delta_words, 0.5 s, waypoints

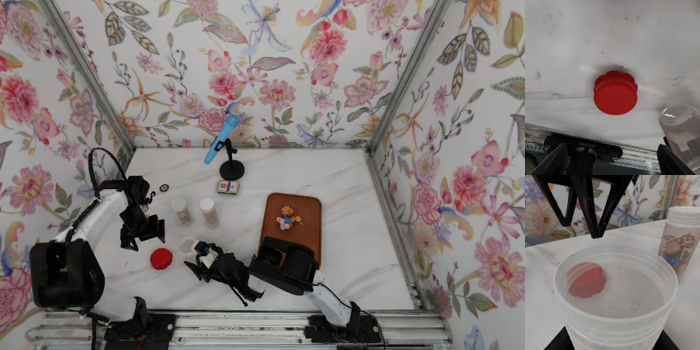R -237 842 338, -88 15 45, 46 4 88, 63. L -369 784 354, 6 99 -16, 94 0 33, 81. Camera 898, -1 78 63, 100 1 0

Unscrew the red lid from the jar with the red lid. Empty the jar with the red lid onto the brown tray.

R left 3 down 19 tipaway 3 cw 3 tipleft 1 close 7 L tipaway 0 open 1
